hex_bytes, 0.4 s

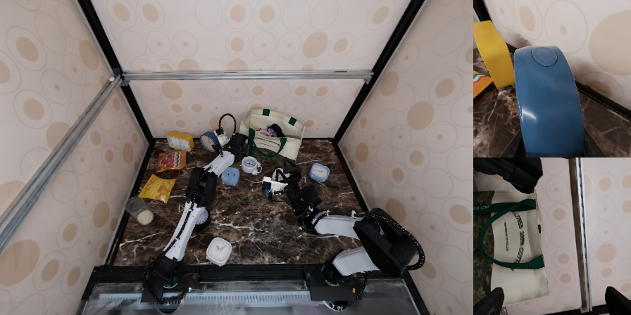R 193 645 487, -26 -12 96, 12 -99 -9, 93. L -101 792 747, -62 37 69, 76 4 65, 45. Camera 882, 1 77 64, 100 -1 0

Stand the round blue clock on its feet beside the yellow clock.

8007FA8018008008000077B67FD81A8067FB80FFFF
